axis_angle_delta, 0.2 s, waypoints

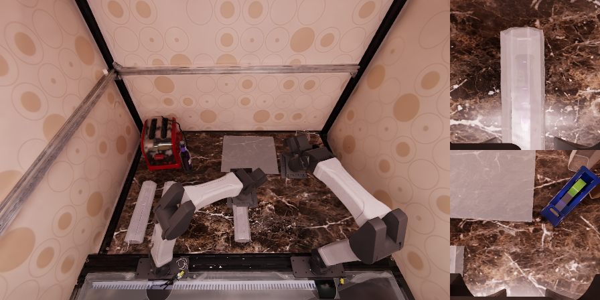R 306 -217 172, 48 0 -88, 0 -100 0, 50. L 216 -14 71, 28 -2 -96, 1 -100 2, 74. Camera -125 62 876, 64 -1 -77, -1 -100 0

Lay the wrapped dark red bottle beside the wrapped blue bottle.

right position: 0.0 0.0 0.0; rotation: -0.05 -0.17 -0.98 0.4; gripper: 5.0
left position: -0.6 0.5 -1.8; rotation: 0.87 0.50 -0.04 2.8
